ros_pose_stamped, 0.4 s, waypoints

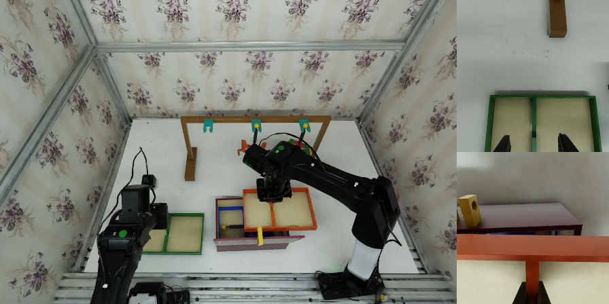R 253 -84 138, 0 -5 -100, -10 -99 5, 8. L 238 281 181, 63 -6 -78, -10 -100 0, 38. Camera -109 95 891, 61 -6 -79, -10 -99 0
right_pose: {position: {x: 0.2534, y: -0.0844, z: 0.1376}, orientation: {x: 0.998, y: -0.051, z: 0.004, w: 0.027}}
right_gripper: {position: 0.0078}
left_pose: {position: {x: 0.2383, y: 0.2811, z: 0.1805}, orientation: {x: 0.942, y: -0.045, z: 0.333, w: 0.015}}
left_gripper: {position: 0.0380}

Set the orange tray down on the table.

right_pose: {position: {x: 0.2366, y: -0.2358, z: 0.1278}, orientation: {x: 0.999, y: -0.045, z: 0.019, w: -0.016}}
right_gripper: {position: 0.0000}
left_pose: {position: {x: 0.2381, y: 0.2812, z: 0.1808}, orientation: {x: 0.942, y: -0.045, z: 0.333, w: 0.016}}
